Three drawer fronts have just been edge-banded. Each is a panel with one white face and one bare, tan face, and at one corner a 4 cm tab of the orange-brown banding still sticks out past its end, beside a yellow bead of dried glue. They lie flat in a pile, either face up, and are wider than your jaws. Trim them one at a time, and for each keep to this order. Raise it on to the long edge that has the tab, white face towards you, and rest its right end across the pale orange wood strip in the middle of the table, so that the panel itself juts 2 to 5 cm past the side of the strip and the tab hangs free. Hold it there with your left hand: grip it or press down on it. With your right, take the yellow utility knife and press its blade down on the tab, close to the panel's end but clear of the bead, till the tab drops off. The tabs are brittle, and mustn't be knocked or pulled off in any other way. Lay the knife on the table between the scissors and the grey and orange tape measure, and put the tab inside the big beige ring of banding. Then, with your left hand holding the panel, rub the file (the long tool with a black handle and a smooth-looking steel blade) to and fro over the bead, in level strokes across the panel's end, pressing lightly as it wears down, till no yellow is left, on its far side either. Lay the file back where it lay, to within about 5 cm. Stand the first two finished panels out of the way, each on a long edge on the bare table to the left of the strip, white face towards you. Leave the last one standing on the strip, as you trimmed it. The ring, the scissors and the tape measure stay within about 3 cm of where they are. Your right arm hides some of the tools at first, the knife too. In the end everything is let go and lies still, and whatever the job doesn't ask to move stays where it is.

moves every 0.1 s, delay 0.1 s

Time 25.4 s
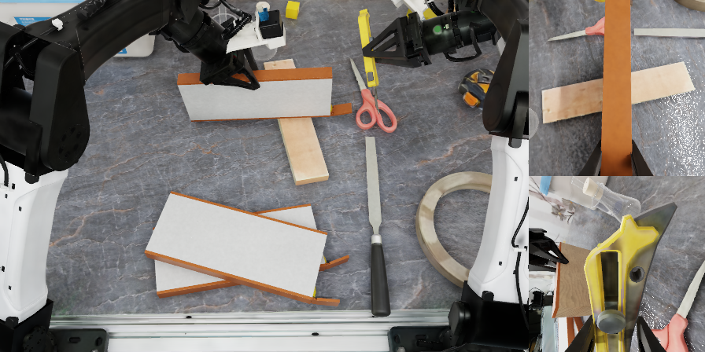C560 R551653402412547509546577544036 L502654386565576499496501400022

R466507511495505518490 L487535491492498510490
R472504509499502513490 L487536491492498510490
R476491513505501511490 L487536490491498510490
R483481513509500509490 L487536490491498510490
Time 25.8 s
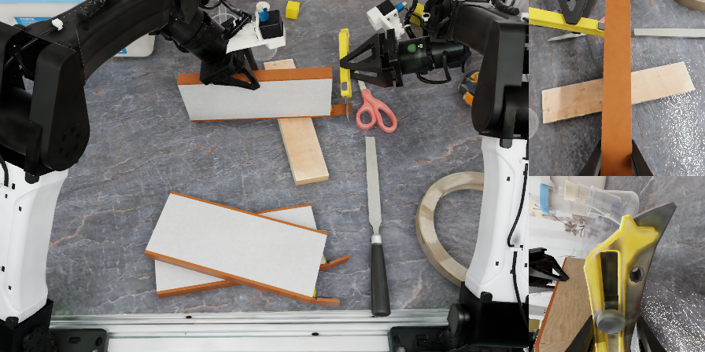C560 R542662403407536510537589525036 L502654386565576499496501400022

R488481509508499507490 L487536490491498510490
R491478507508498505490 L487536490491498510490
R492477507509498504490 L487536490491498510490
R492477506508498504490 L487536490491498510490
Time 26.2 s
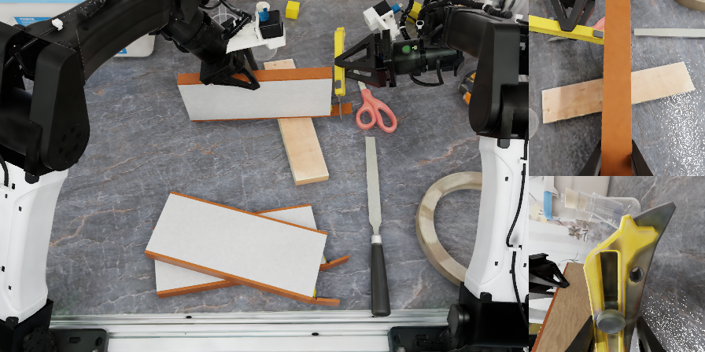C560 R540663404406532512534591525036 L502654386565576499496501400022

R492477506508498504490 L487535490492498510490
R492479504508498504490 L487536491492498510490
R494481503506498503490 L487536490491498510490
R497484503505499502490 L487536490491498510490
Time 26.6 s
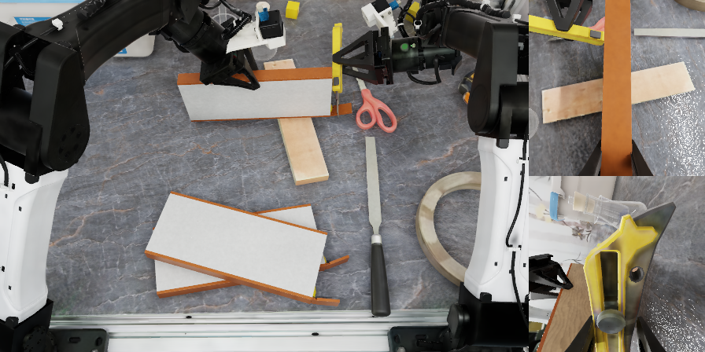C560 R538661405405529512532591528036 L502654386565576499496501400022

R500489502503500500490 L487536490491498510490
R501495501 L487536490491498510490
L487536490491498510490
R501503500 L487536490491498510490
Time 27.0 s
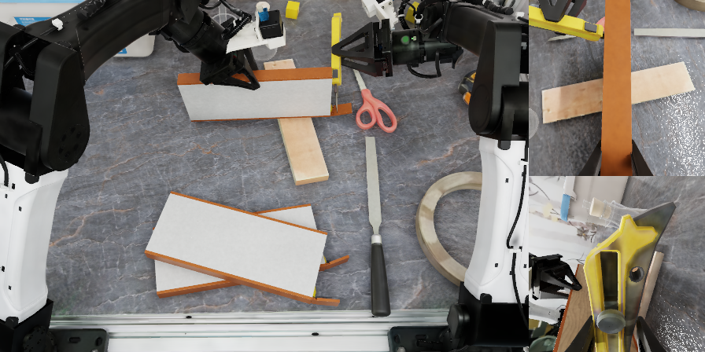C560 R537656406405527512530590532036 L502654386565576499496501400022

R501504500 L487535491492498510490
R501504500 L487536491492498510490
R501504500 L487536490491498510490
R501504500 L487536490491498510490
R501503500 L487536490491498510490
R501503500 L487536490491498510490
R501503500 L487536490491498510490
R501503500 L487536490491498510490
R501503500 L487536491492498510490
R501503500 L487536491492498510490
R501503500 L487536490491498510490
R501503500 L487536490491498510490
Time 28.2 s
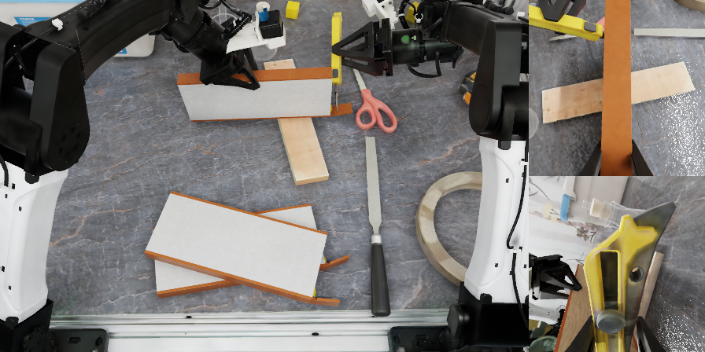C560 R538656406405528513530590532035 L502654386565576499496501400022

R501502499 L487536490491498510490
L487536490491498510490
R500507500 L487536490491498510490
R500512500 L487536490491498510490
R500515500 L487536490491498510490
R501519500 L487536491492498510490
R501523499 L487535491492498510490
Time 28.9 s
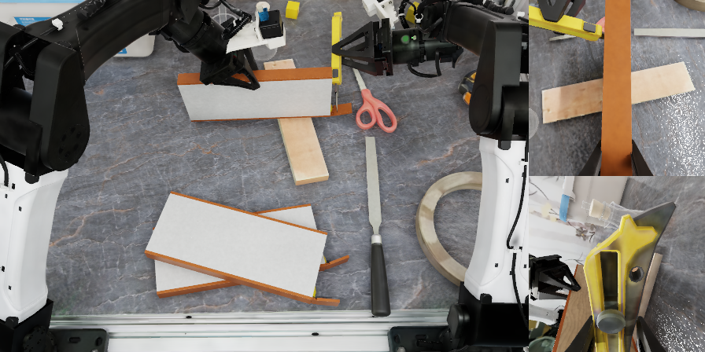C560 R538656406405528513531589533035 L502654386565576499496501400022

R501525499 L487536490491498510490
R501524499 L487536490491498510490
R500523498 L487536490491498510490
R500520498 L487536490491498510490
